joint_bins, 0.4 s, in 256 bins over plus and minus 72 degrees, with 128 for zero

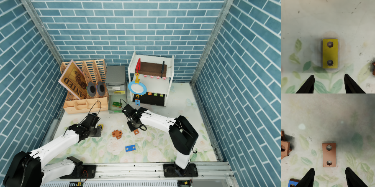R joints 49 102 72 -46 6 20, 259 -30 76, 24 12 -96, 48 -88 1, 53. L joints -24 66 33 -34 -10 -22, 234 231 54, 42 0 -91, 0 -100 0, 51. Camera -128 -60 894, 64 -1 -77, -1 -100 1

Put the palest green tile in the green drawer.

128 128 128 128 128 128 149 128 128 128 128 128 128 141
